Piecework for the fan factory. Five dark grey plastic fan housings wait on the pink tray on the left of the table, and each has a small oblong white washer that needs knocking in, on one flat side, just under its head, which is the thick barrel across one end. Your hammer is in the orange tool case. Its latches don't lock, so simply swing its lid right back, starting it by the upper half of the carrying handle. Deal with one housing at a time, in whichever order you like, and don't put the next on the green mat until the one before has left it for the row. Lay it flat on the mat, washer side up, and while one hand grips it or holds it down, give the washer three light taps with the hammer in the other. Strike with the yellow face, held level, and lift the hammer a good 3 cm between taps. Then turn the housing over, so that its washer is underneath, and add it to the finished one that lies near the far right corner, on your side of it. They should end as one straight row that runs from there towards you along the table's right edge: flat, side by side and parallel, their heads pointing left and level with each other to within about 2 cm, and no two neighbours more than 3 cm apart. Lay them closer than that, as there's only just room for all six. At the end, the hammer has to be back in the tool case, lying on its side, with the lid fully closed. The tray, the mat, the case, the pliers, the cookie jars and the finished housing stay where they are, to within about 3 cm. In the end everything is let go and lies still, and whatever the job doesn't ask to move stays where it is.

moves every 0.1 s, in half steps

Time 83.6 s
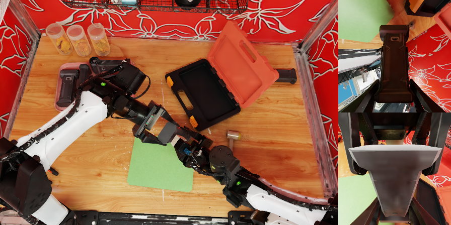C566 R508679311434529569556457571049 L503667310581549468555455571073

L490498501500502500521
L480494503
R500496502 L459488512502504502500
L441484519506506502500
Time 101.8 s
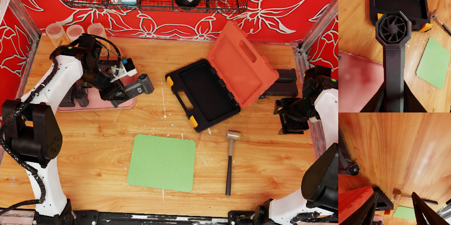C566 R595688327489599506508507401068 L468688354559581497534471410031

R333436495519458525500 L630446397433452454490
R329442496520458527500 L630444397428456458490
R329446496520458529500 L630440397424462462490
R328450500518458531500 L619440407428468468490
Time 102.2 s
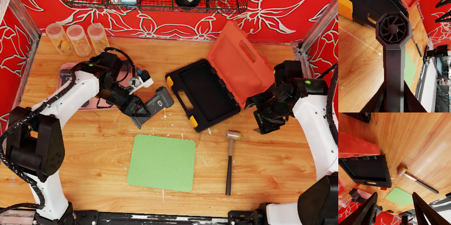C566 R568677326477596514534522408070 L487686337573566482542436436031

R326452502518458531500 L607444414432474472490
R324456508518456533500 L577450438449480479490
R321452516520456537500 L554456459463484484490
R325452520520456539500 L529458482481490487490
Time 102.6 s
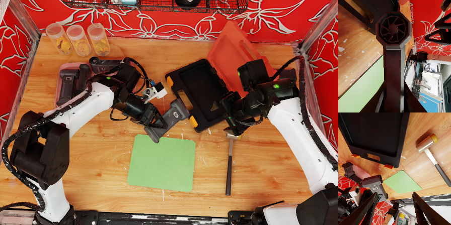C566 R538671324460591512556535425070 L501684324580553470542417464031

R327462522516456539500 L514464493493492488490
R353478520510464532500 L506466498499496490490
R379484517508470528500 L504468496504498492490
R423484516505484522500 L504468498504498492490
